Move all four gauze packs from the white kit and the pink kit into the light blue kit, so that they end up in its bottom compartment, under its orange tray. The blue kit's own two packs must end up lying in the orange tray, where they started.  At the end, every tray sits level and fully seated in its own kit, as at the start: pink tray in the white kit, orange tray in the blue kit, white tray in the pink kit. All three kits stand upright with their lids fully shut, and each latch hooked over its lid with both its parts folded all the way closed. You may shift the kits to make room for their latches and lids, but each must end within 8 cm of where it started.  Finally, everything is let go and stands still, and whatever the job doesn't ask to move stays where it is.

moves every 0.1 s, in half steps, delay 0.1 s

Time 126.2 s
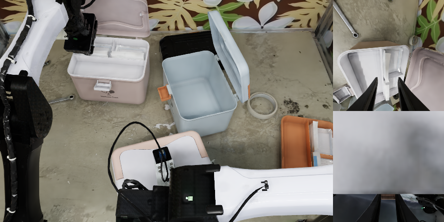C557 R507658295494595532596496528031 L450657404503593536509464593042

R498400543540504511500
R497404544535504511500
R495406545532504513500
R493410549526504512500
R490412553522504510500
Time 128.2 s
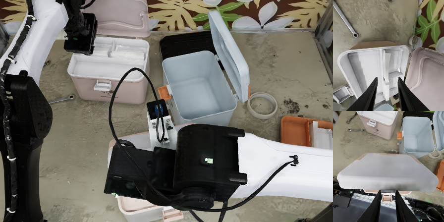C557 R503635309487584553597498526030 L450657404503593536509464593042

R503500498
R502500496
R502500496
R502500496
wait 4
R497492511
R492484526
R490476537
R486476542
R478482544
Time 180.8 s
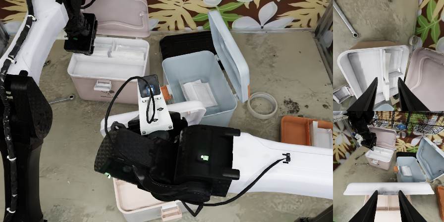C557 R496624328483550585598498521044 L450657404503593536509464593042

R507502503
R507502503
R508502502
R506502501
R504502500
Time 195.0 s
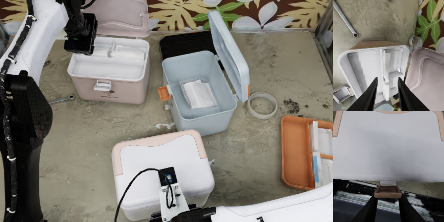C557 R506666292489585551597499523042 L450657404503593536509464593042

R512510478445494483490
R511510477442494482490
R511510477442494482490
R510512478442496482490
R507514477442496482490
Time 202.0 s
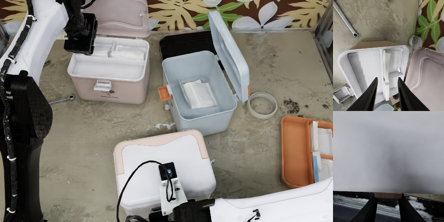C557 R506669296489585551598500522042 L450657404503593536509464593042

R504506502490498495490
R504506502492498495490
R505506504492498495490
R505506504494498494490
R505506504495498496490
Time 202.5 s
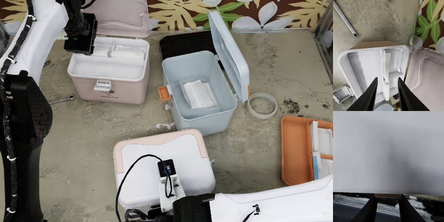C557 R506669297489587549598500522042 L450657404503593536509464593042

R506506501495498496490
R506506501495498496490
R506506501495498496490
R506506501495498496490
R506506501495498496490
R506506501495498496490
R506506501495498496490
R506506501495498496490
R506506501495498496490
R506506501495498496490
R506506501495498496490
R506506501495500496490
R506506501495498496514
R506506501495498496500
R506504501496500498496
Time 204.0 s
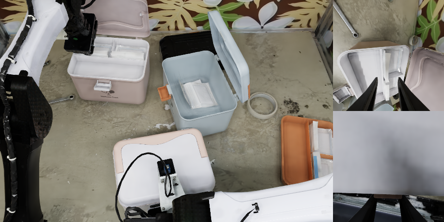C557 R507672297492588546597497522054 L450657404503593536509464593042

R496486500500500504489
R494480501503500505494
R497480502
R498480504
R498482504
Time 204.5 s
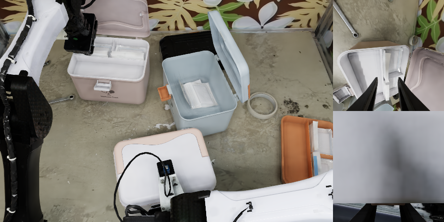C557 R507672296493589545597497522043 L450657404503593536509464593042

R496484505
R496486505
R501468490
R503452475
R516436473499502503500
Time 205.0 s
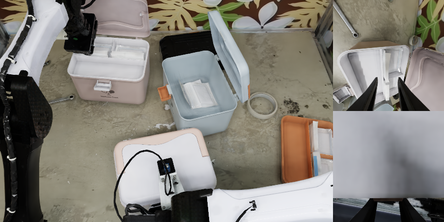C557 R507669295493589546597496523043 L450657404503593536509464593042

R530428479496504505500
R555436506490508504500
R575452522486510499500
R584470530481510495500
R564494519482506490500
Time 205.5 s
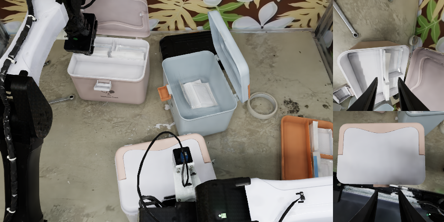C557 R515653298488589543598504517043 L450657404503593536509464593042

R565508514481502488500
R568518515479500489500
R577514523479502492500
R561510514483500496500
R555516513483498496500
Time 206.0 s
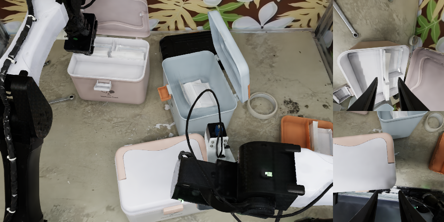C557 R530650305492592537599505509043 L450657404503593536509464593042

R557530516485498495500
R569536528485502495500
R549528519486498497500
R540532520489496497500
R539542525491496496500
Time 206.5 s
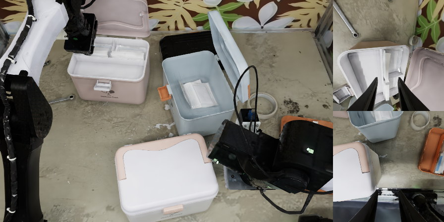C557 R542652311495594534600504504043 L450657404503593536509464593042

R550552535491500496500
R530538529494498501500
R522538531495496503500
R522544536497494502500
R536556543497500502500
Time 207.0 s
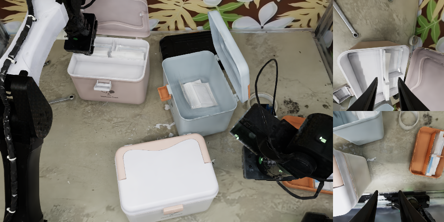C557 R555659318502595531600499496043 L450657404503593536509464593042

R522544536
R519542538500494504500
R522544543500494504500
R535552549499498503500
R522542540498496504500
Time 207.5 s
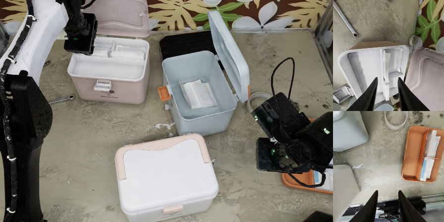C557 R567667324508595529599495489043 L450657404503593536509464593042

R522542543499494506500
R528546546500494507500
R544554548498498508500
R527544540500494507500
R527538544503492508500
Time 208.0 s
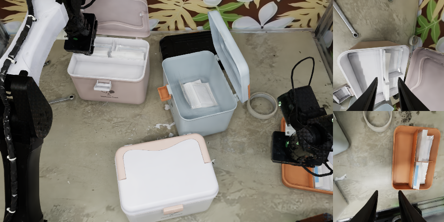C557 R578673330511596526598494482043 L450657404503593536509464593042

R527536544504492510500
R536538543504496510500
R530536540504494510500
R514530534504492510500
R509524530506492510500
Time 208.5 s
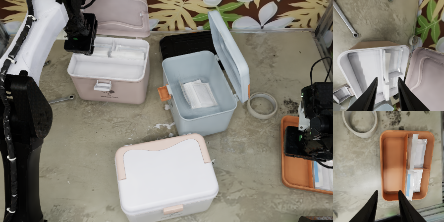C557 R587677335511596525598494480043 L450657404503593536509464593042

R507522526506492510500
R508522524504494510500
R504524521504494510500
R501522521504494510500
R501520521505496509500
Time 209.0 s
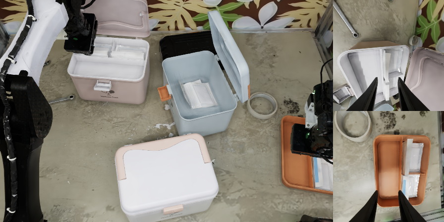C557 R591678337510596526598495480043 L450657404503593536509464593042

R503520520504496510500
R502522518504496510500
R496520517504496510500
R489516516504494510500
R485516514503494508500
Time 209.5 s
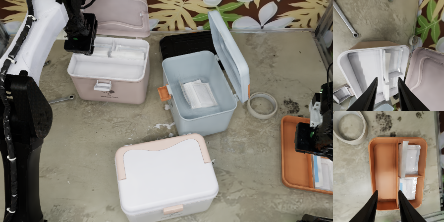C557 R594679338510596527598496479043 L450657404503593536509464593042

R487516513503494508500
R487514513503494508500
R488514512503496508500
R489514509503496508500
R491510505503498505500
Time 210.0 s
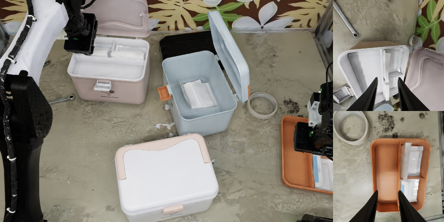C557 R593681340507596527598498481043 L450657404503593536509464593042

R495506503
hold
hold
hold
hold
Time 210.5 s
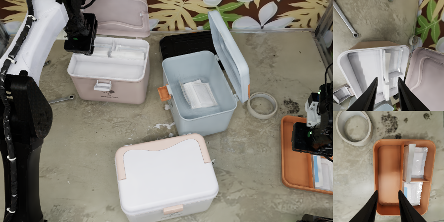C557 R592681340505596529598500481043 L450657404503593536509464593042

hold
L502510503499500498500
L505520504497502499500
L507526507
L506526506
L504532507494502499500
L503538508493502500500
L504540510493502500500
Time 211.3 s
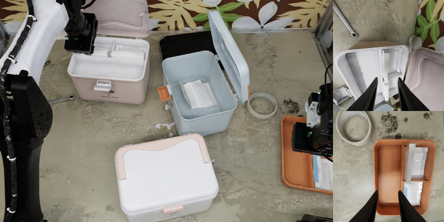C557 R592681340505596529598500481043 L450658405503593536509464593042

L506538510493502500500
L505530511
L505520509
L504514507
L504512507
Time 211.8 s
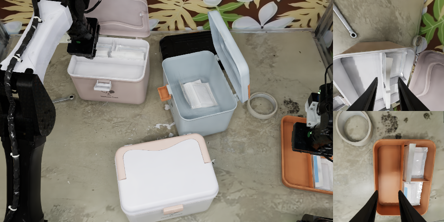C557 R592681340505596529598500481043 L450662406503594533509467594042

L503512505
L504512507
L504512507
L503512505
L502508503
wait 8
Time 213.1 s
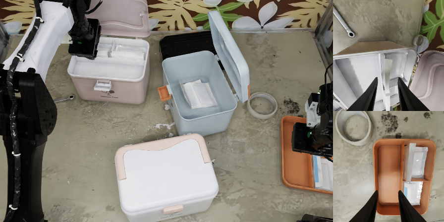C557 R592681340505596528598500481043 L451664407504594533509467594042

hold
L499500498500500500460
L499500498500500500460
L499500498500500500479
L498500501501498502492
L498500501501498502492
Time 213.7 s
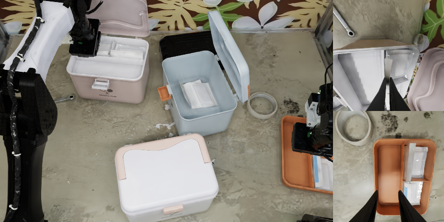C557 R592681340505596528598500481043 L451664406504595532510467594009

L497500499501498502492
L496500500
hold
hold
hold
L497480492
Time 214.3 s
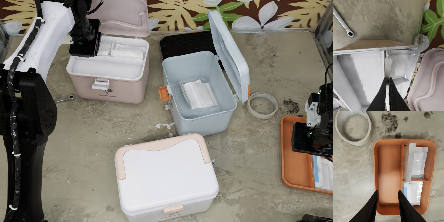C557 R592681340505596528598500481043 L451664407504595532510467594009

L497460483504500500492
L496434474508500497492
L496408463511500498492
L496384455515500498492
L495376449515500498492
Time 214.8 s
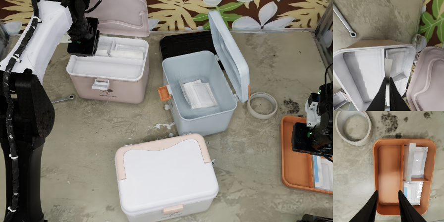C557 R592681340505596528598500481043 L450657404504593536510464593009

L495384447514500496492
L495396447511500498492
L496414451508500497492
L496426455506500499492
L498444466
